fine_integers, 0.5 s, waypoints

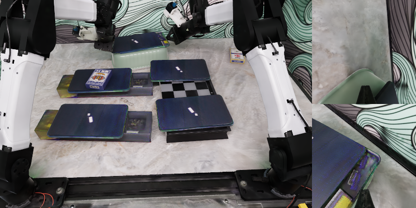R 613 -84 80, 55 61 -56, 74 -68 -2, 0. L 571 175 76, 62 18 -76, 78 -17 60, 0. Camera -218 -13 508, 71 -1 -70, -3 -100 -2
61254,-8410,7987,-22759,-9879,-11910,0,57137,17518,7605,20122,17997,8936,0

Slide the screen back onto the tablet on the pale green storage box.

60970,-7248,7852,-22801,-9968,-11815,0,57638,15945,7785,20126,17923,8881,0
